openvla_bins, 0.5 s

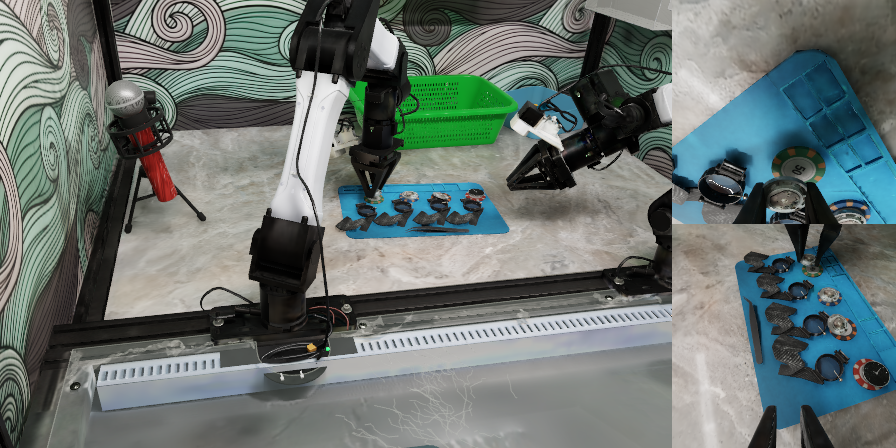R 311 -73 1048, -81 42 41, 18 -49 86, 18. L 72 -69 1149, -3 88 48, 52 -39 76, 27. Camera 557, 2 -86 -51

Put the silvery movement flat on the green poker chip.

128 128 128 128 128 128 46 128 129 127 127 129 129 61
